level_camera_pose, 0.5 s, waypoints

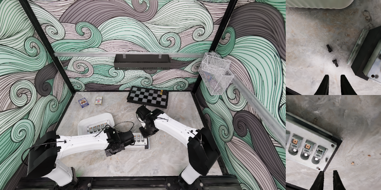R 33 738 372, -10 98 15, 88 2 48, 15. L -167 775 298, -20 94 29, 89 5 45, 20. Camera 854, 1 72 69, 100 -1 0
R508685343490598515588502548015 L458694324480594529589505545020

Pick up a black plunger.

R519688342481598510555502583015 L459706325464586537572500570019
